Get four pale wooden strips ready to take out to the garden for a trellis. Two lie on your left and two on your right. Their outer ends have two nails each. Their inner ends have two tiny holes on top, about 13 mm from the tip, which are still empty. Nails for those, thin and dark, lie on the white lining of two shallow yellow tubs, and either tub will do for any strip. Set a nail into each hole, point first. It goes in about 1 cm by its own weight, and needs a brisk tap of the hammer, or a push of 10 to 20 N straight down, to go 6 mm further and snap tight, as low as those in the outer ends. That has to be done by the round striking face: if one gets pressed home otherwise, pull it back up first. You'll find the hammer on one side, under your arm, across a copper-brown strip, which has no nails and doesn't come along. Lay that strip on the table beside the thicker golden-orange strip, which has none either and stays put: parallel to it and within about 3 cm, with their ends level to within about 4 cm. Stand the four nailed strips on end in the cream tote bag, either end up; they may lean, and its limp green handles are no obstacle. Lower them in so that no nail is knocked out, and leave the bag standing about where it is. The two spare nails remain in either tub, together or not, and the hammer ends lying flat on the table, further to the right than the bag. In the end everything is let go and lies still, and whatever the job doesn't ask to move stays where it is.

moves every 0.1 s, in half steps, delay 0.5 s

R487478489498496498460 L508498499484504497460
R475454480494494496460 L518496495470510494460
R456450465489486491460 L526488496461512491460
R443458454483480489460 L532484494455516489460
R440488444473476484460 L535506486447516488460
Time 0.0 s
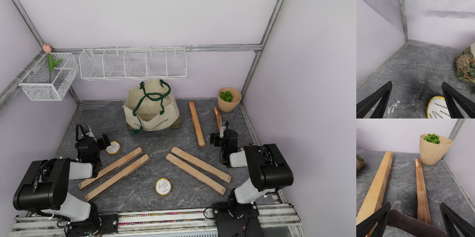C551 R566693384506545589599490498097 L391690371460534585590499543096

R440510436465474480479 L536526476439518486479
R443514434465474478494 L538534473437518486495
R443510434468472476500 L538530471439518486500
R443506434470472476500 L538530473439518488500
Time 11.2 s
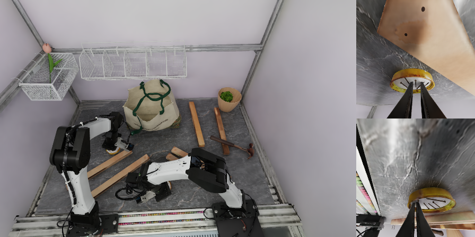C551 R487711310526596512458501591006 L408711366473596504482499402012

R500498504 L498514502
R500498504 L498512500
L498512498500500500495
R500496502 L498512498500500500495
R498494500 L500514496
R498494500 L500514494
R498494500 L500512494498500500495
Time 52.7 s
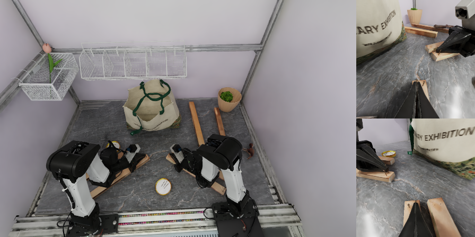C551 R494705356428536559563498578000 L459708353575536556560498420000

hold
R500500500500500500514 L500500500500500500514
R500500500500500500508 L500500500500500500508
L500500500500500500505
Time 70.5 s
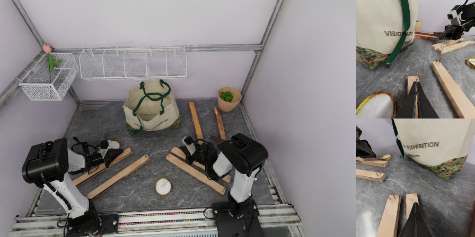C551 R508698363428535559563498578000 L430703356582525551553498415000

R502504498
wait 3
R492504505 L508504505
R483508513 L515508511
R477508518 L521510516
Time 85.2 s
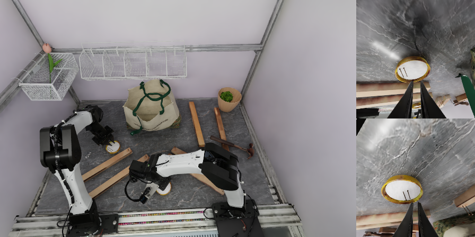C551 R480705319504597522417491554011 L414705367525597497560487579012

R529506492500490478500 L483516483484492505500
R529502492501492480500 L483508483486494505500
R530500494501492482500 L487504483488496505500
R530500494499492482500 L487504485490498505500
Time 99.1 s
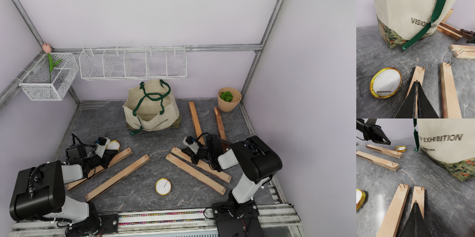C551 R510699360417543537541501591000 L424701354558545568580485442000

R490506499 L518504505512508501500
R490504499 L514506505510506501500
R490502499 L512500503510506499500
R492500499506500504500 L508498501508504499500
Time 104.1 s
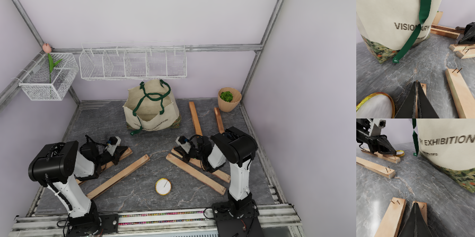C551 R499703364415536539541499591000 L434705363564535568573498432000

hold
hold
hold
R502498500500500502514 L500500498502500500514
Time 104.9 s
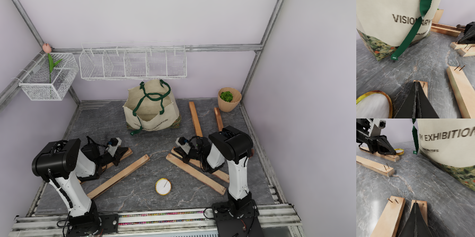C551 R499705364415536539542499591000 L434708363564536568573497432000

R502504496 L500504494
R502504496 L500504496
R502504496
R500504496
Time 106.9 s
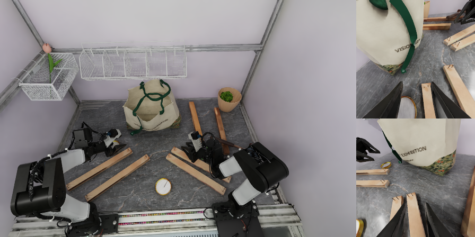C551 R514692363430536561570518570038 L431688364565549558554523419053

R570506505468558506500 L500450476499532546500
R568498509469558508500 L498452476497532546500
R567490511473558508500 L496458476495530546500
R567490511473558508500 L496464476493530546500
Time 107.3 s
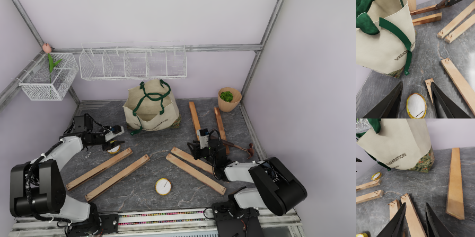C551 R523688364445540573583530547038 L432680365562562548534534412053

R570492507473558508500 L494472475491526539500
R572492507475560508500 L494478475492520533500
R574490505475560506500 L492484475490516527500
R576488503475560506500 L494482477492514526500
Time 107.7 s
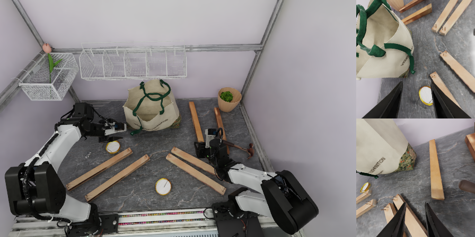C551 R532690364460549578590538522038 L433670365556571543513544411053

R576488503475560506500 L493476483494514526500
R574492501475558506500 L495474484494514524500
R572498497475558506500 L495474486494514524500
R573500495474558504500 L493476483494514524500
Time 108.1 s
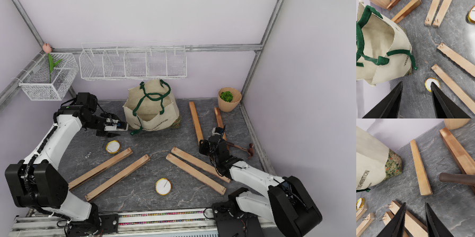C551 R540690364479559578589544490038 L433663365546581537490546412053

R573500493474558504500 L493476483494514524500
R573496495476556504500 L493476483494514524500
R573498493476556504500 L493476483494514524500
R571500489476556504500 L493476483494514524500
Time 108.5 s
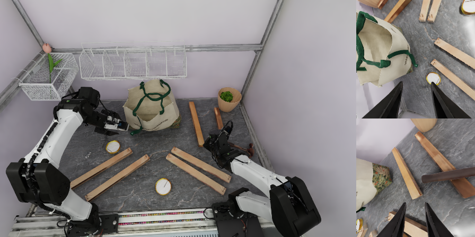C551 R549689365496568574580546462038 L433659365539586534477545413053

R569500489474556504500 L493486481495510518500
R567500489474554504500 L493494481493506512500
R569500487474554502500 L491500481491502507500
R567502485474552502500 L493498485494500506500
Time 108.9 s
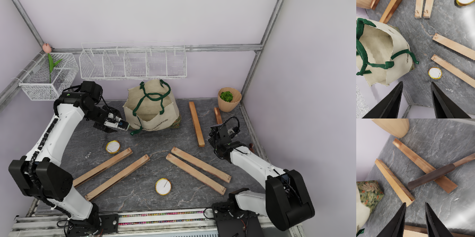C551 R558690365511577563564544436038 L433654366532589532465543416053

R565504483472552502500 L495496488
R563504482472552504500 L497496490
R561504482472552504500 L499496492
R560506480472550506500 L500498494
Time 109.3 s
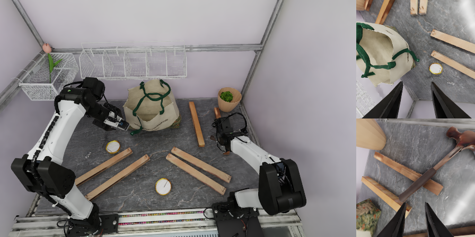C551 R566691366521585549541537417038 L433652366527591531458540419053

R554506478472548506500
R546506475474542506500
R536502474476534504500
R524496476482522501500
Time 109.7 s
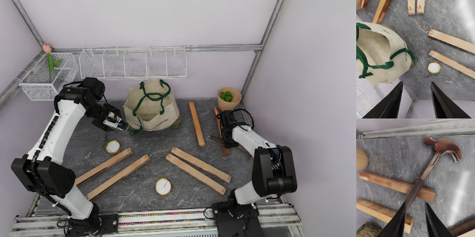C551 R575693366528591531516528405038 L432652365525592530457538418053

R520496477482518499500
R519496479482516499500
R521496481482516499500
R523496480482518501500
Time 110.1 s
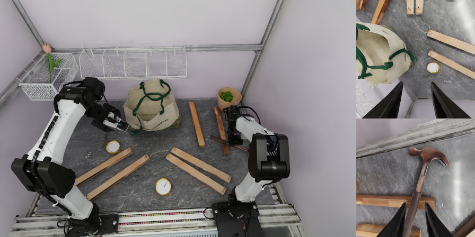C551 R583695366528595515491519402038 L432652364525592529456537418053

R524496478482516501500
R521494479484516501500
R516494479486510499500
R508490478488506497500
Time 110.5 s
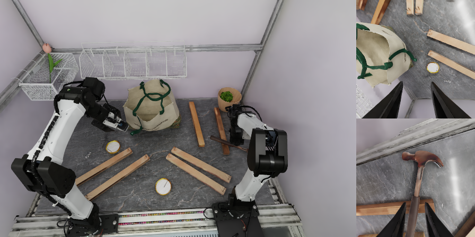C551 R585696366527596508481513403038 L432652364525593529456537418053

R505490480488502495500
R505488480488500495500
R507488482488500495500
R507490484490500495500
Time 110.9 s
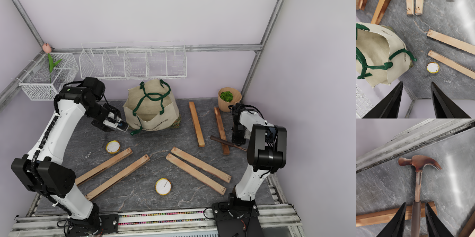C551 R587697366526597503473510404038 L432652364525593529456537418053

R507494484492500495500
R505498488494500496500
R505500492
hold
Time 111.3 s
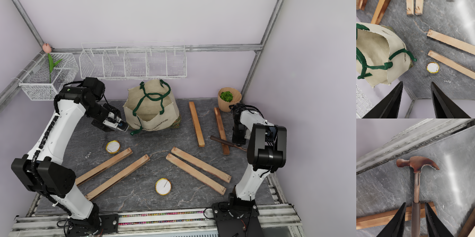C551 R588697365525597500470508405038 L432652364525593529456537418053

hold
hold
hold
hold
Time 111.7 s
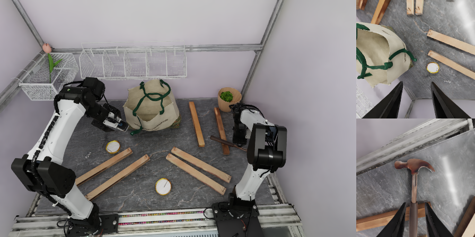C551 R588696364526596497471505405038 L432652364525593529457537418053

R506514504
R514528507
R517540509
R520548507
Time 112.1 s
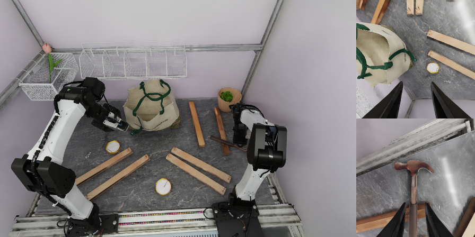C551 R589696363527596496471505405038 L432652364525593529457537418053

R514546507
R509540509
R506538506
R506536506
R506538504
R506538504
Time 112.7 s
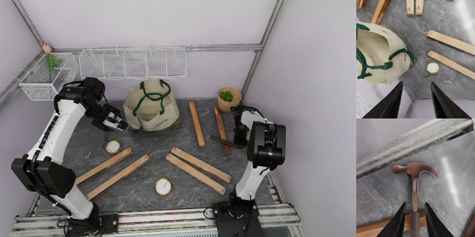C551 R591700364527596496469504405038 L432652364525593529457537418053

R504528504
R502518502
R500508504
R498508500
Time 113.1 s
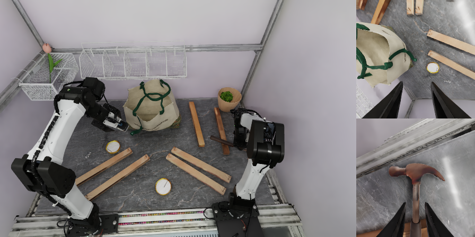C551 R592706364527596496469505405038 L432652364525593529457537418053

R498508498498496502462
R498506498498496502462
R498506498500496502483
R500506502500496502487
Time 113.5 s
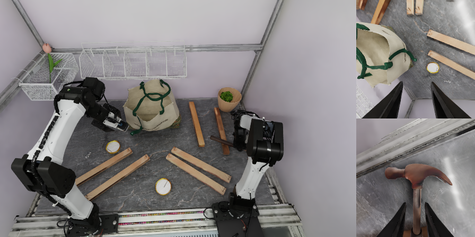C551 R593709365527596496469505405038 L432652364525593529457537418053

R498506502500496502487
R498506500500496502487
R498506498
R498504498
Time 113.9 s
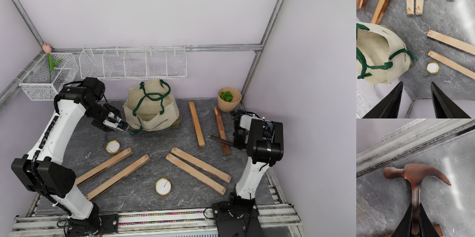C551 R593709365527596496469505405013 L432652364525593529457537418053

R492478497
R486452497
R480426499
R476400498
R470380502504496496490
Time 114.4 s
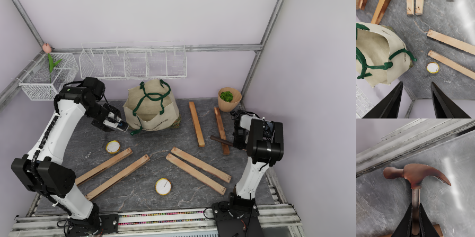C551 R593709365527596496470505405013 L432652364525593529457537418053

R468368506511494493490
R460382497511482487490
R455398487509472483490
R455420483508464478490
R461436481506460474490
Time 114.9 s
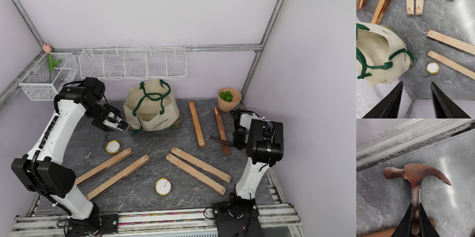C551 R591706363525597493472500404013 L432652364525593529457537418053

R465448480506460472490
R469450484508458472490
R469446490512458473490
R468444496516456473490
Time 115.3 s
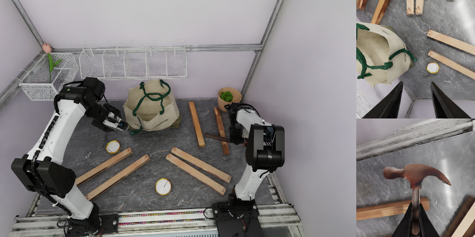C551 R582694364527596499485503401013 L432652364525593529457537418053

R472444502518460473490
R478446504518464475490
R485448507518472477490
R497450510519484483490
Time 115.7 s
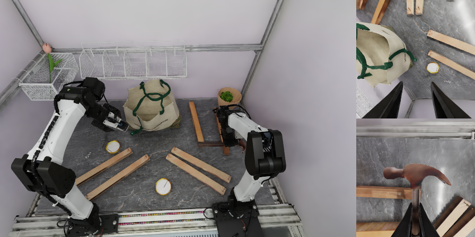C551 R574692360533594504510500401013 L432652364525593529457537418053

R499452512519488483490
R501452512521490485490
R497452512521488485490
R495450510521488487490
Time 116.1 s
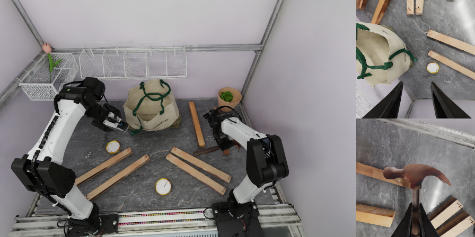C551 R567690358537592512534499406013 L432652364525593529457537418053

R495450512521488487490
R497450514521488487490
R501454514521494487490
R507454515521498489490
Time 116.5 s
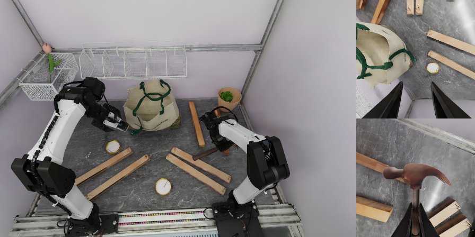C551 R565690357539591516543497410013 L432652364525593529457537418053

R511454517521502491490
R513454517521504491490
R511454517521504491490
R511454517521504491490
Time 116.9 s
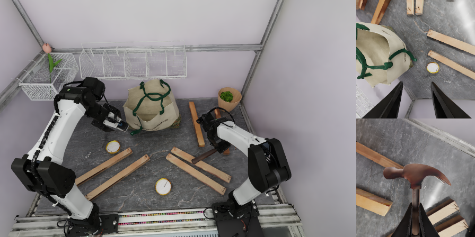C551 R562689357539590520550497414013 L432652364525593529457537418053

R511458515519504493490
R509468513514504495490
R505478510510504497490
R501488508506504498490
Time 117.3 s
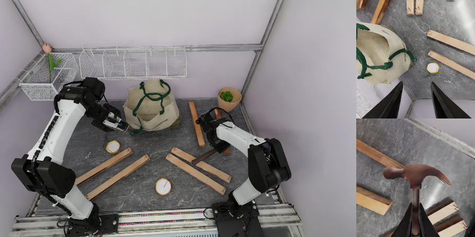C551 R562689357540589521552496415013 L432652364525593529457537418053

R498496506
R498500502
hold
hold
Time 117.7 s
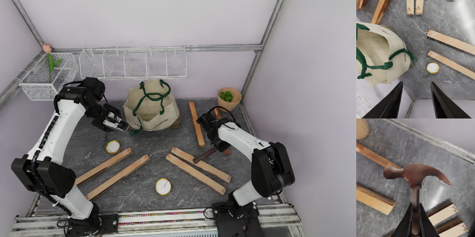C551 R563684358543586526551501414013 L432652364525593529457537418053

hold
R478500494498484494490
R461498491499470486490
R445496486497458480490
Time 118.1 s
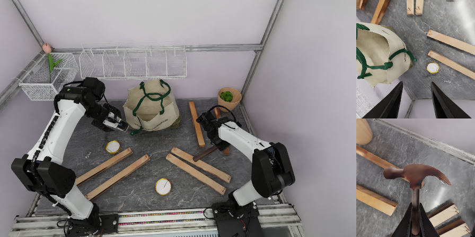C551 R563683358544585528550503413013 L432652364525593529457537418053

R447496484498456476490
R453496483498456472490
R457496483498456468490
R459496483499456464490
R459498485499456462490
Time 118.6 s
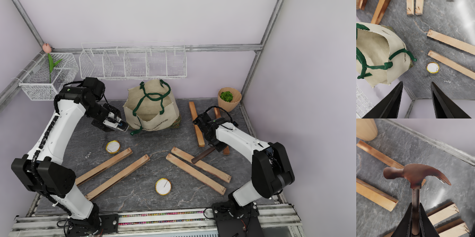C551 R559683358544584532557501418013 L432652364525593529457537418053

R459500489499456460490
R459504491499458458490
R454502493499458456490
R450498494501458456490
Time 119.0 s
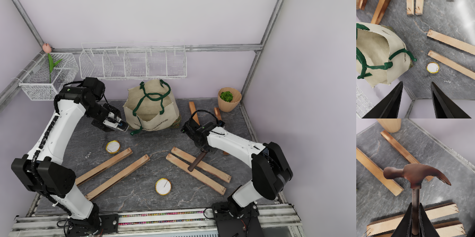C551 R547680357542579544575496434013 L432652364525593529457537418053

R446492498503458456490
R444486502505460458490
R444486504507460456490
R444488504507460454490
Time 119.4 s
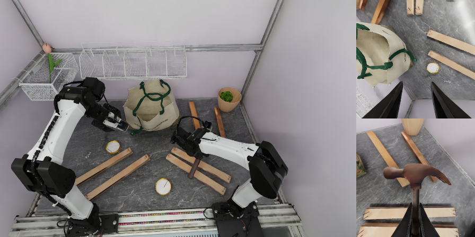C551 R538679355541573555587485454013 L432652364525593529457537418053

R442488504509460453490
R440488504509462453490
R435486505511462453490
R431486507513462451490
